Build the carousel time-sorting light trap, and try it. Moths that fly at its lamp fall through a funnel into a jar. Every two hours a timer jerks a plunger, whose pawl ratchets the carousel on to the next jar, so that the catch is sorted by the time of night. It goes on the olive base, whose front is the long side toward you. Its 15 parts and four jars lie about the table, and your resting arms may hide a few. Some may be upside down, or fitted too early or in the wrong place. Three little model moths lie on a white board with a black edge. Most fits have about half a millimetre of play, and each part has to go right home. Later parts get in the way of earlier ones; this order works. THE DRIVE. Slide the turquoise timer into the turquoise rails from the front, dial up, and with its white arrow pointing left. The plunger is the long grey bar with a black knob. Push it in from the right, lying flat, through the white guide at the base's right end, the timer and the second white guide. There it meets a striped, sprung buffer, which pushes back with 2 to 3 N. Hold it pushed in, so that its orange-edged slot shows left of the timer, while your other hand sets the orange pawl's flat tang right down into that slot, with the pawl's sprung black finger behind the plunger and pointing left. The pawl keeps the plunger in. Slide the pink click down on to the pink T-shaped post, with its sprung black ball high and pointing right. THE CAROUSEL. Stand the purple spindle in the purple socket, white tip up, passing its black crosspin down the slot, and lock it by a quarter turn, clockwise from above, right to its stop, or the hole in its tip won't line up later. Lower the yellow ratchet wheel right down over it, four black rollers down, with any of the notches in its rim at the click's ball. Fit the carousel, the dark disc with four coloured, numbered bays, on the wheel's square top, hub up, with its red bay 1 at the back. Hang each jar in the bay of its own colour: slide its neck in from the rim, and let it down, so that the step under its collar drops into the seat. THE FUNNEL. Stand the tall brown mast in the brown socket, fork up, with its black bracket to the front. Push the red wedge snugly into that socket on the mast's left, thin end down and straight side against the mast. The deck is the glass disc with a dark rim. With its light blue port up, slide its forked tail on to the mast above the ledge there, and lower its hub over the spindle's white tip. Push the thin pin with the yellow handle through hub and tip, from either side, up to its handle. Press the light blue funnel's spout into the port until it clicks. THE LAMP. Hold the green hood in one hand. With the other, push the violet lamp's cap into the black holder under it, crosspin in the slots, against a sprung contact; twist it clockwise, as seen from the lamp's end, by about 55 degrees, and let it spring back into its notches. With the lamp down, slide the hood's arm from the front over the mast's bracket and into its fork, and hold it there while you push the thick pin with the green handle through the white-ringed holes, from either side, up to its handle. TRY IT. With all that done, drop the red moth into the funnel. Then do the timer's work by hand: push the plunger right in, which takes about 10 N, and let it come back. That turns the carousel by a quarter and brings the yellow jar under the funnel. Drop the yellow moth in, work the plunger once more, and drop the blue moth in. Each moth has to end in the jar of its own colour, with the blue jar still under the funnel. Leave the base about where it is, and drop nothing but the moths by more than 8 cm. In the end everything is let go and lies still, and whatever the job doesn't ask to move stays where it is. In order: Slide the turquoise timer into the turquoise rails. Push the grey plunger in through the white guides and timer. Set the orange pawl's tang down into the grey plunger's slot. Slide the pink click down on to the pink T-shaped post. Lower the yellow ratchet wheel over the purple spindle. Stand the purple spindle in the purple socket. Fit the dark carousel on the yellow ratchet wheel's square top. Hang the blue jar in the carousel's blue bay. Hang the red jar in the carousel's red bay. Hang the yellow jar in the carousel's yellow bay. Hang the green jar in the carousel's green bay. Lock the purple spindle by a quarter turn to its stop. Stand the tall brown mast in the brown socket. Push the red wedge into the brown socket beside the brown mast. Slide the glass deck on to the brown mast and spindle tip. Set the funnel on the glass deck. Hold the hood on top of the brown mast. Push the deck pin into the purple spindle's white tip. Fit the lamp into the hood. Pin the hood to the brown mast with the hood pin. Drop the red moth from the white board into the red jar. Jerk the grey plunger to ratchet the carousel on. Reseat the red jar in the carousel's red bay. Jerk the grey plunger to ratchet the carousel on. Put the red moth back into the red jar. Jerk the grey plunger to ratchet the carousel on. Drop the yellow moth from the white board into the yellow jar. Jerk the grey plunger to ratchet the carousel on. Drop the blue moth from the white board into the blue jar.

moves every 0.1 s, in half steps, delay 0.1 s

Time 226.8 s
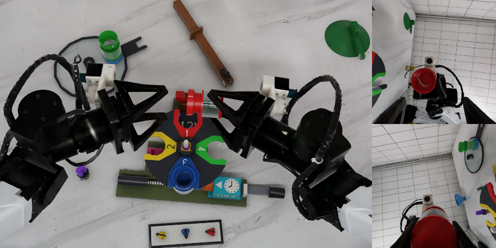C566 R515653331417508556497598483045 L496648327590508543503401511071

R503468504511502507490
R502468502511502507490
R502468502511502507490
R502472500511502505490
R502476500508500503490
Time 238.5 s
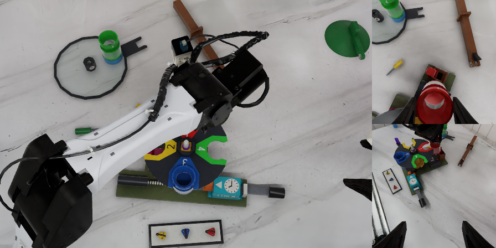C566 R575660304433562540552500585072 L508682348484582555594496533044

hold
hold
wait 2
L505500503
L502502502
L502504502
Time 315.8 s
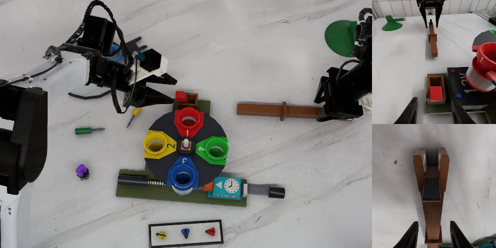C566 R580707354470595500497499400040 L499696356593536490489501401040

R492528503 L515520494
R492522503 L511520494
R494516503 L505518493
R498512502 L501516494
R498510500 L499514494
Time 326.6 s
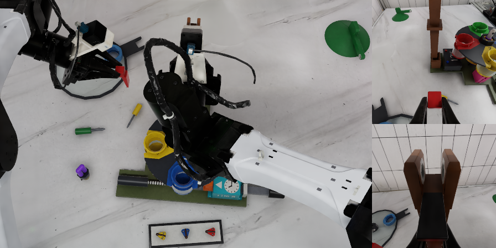C566 R507657358508524597600501492020 L471679359587549492491500400016

R498514500
R498520502
R498524502
R498530502
R498536500
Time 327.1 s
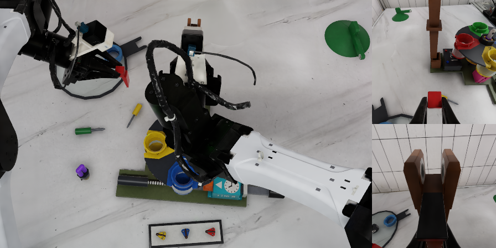C566 R507657358508523597600502492020 L471679359587549492491500400016

R498538500
R500544500495498495490
R498550500493498495490
R500500500500500500490
R500500500500500500490
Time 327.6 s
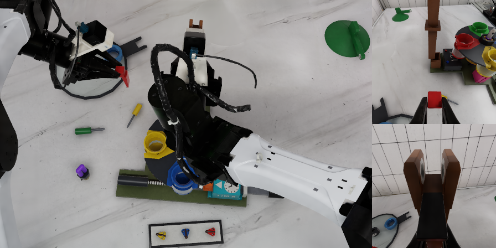C566 R507657358508520598599505491020 L471679359587549492491500400016

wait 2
R500494500
R500488500496500499490
R498488498493498495490
R498488498489498491490
R500488498491498493490
R500488498494498497490
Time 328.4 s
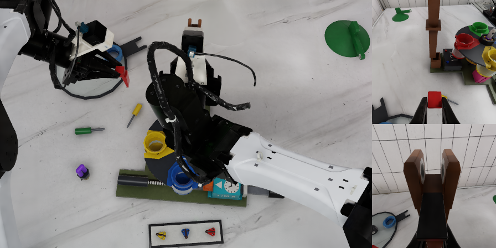C566 R507657358509523597600500491020 L471679359587549492491500400016

R500488498
R500488498
R500488498
R500488498
R500488498
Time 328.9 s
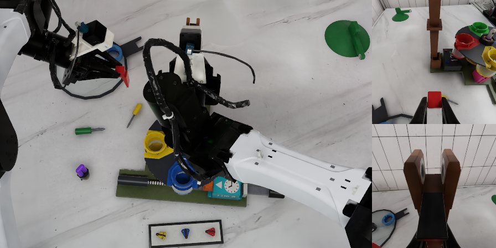C566 R507657358508525597600499492020 L471679359587549492491500400016

R502488500
R502488500
R502488500
R502488500
R502488502
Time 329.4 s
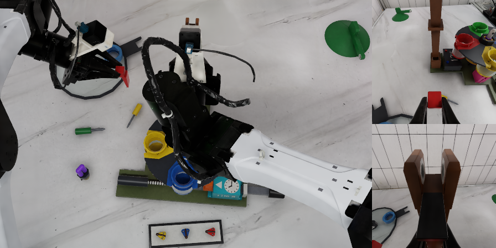C566 R507657358508526596600499492020 L471679359587549492491500400016

R500490502
R500492502
R500492502
R500492502
R500492502
R500494502
R500494502
hold
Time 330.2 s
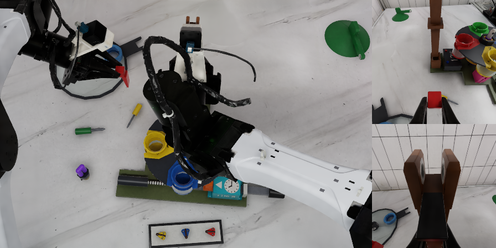C566 R507656358507525597600500492020 L471679359587549492491500400016

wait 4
R502504500
R502504500
R502504500
R502506500
R502508500
R500508498
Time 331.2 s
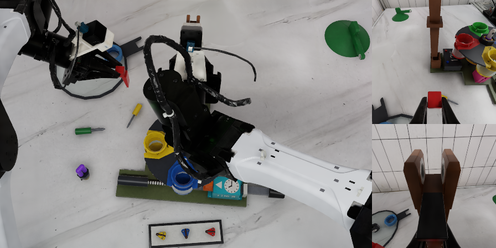C566 R507655358507524597600501492020 L471679359587549492491500400016

R500510498
R502512498
R504512499
R504514499
R504516499
R502518498
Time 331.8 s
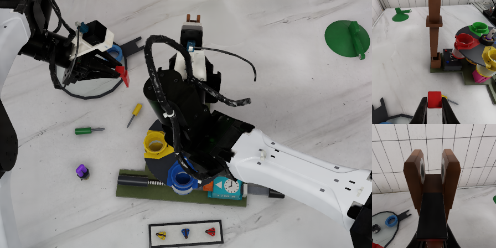C566 R507654358507524597600502492020 L471679359587549492491500400016

R502518498
R504520497495502495490
R504522497495502495490
R504522497495502495490
R504522497495500495490
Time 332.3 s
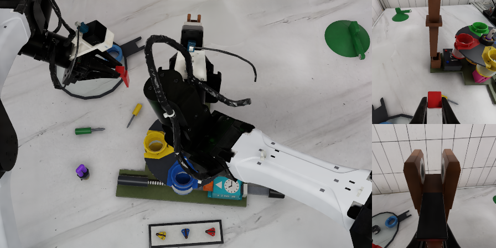C566 R507654358508523597600502491020 L471679359587549492491500400016

R502524498495500495490
R502524498495500495490
R502524500495500495490
R502524500495500497490
R502522500
R500522500
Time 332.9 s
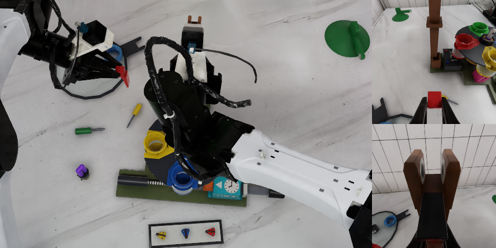C566 R507656358508524597600502491020 L471679359587549492491500400016

R498520500
R498524500
R496528503
R496532503
R497532505
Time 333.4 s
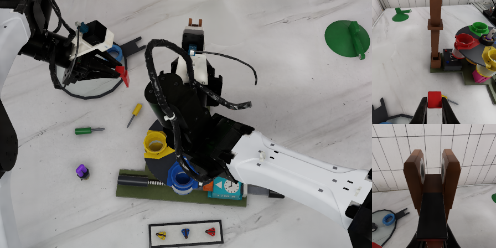C566 R508657357508524597600501491020 L471679359587549492491500400016

R494538503
R494542503
R492546503495498495490
R492552503495498493490
R492556503493498493490
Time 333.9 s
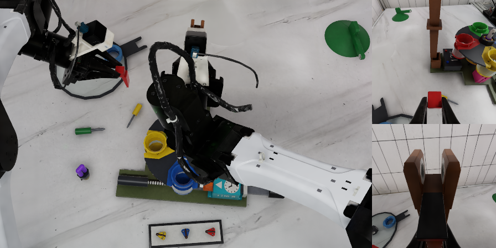C566 R508657358509522597599504490020 L471679359587549492491500400016

R492562503493496491490
R492568503491496491490
R500500500500500500490
R500500500500500500490
hold
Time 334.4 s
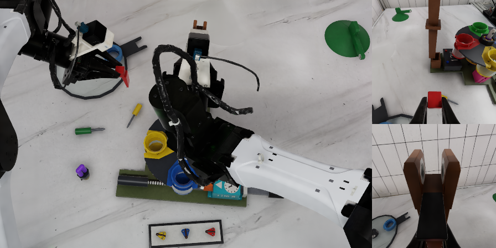C566 R509657358510520597599506489020 L471679359587549492491500400016

hold
R496496501495498497490
R494488501493496495490
R490488499489494491490
R486490500486492490490
R486490500489492493490
R490492499492494497490
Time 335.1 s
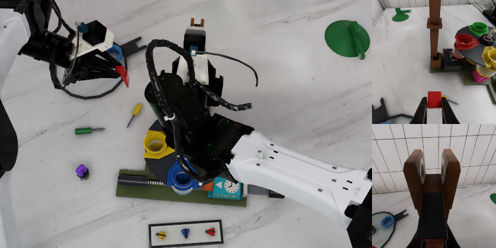C566 R508656358510524596599501489020 L471679359587549492491500400016

R492494499494494499490
R492492501496494501490
R490488501
R490488501
R492488501
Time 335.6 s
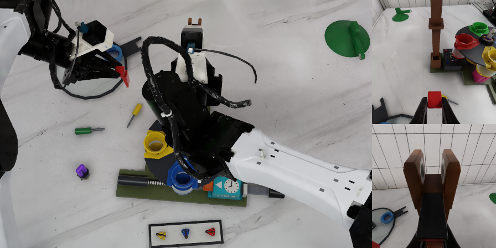C566 R507657357509527596600499491020 L471679359587549492491500400016

R494490501
R498492500
R500492500
R500492500
R500492500
